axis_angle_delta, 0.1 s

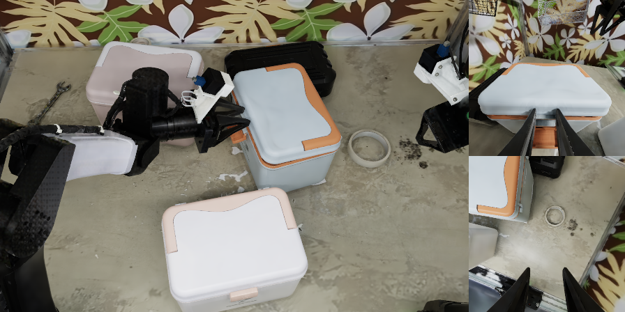R 286 -312 240, 32 15 -93, 40 -92 -1, 49. L 391 -11 157, 27 -93 -24, -96 -28 2, 31. Camera -98 16 789, 54 -2 -84, -3 -100 0

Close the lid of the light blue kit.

right position: 0.0 0.0 0.0; rotation: -0.30 -0.62 0.72 0.1; gripper: 4.8
left position: 0.0 -0.2 0.0; rotation: -0.46 -0.31 -0.84 2.0; gripper: 2.8
